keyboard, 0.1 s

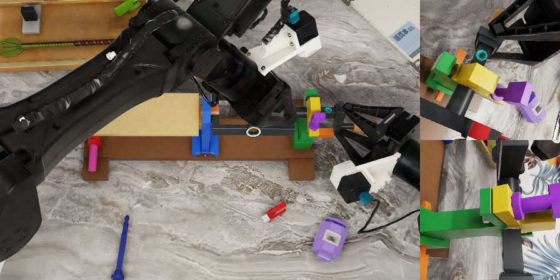R 221 730 315, -71 25 66, 2 -93 37, 48. L 118 679 309, 69 71 -13, 37 -50 -78, 27. Camera 834, 2 93 36, 100 -3 0

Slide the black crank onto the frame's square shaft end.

R> a2 w1 x6
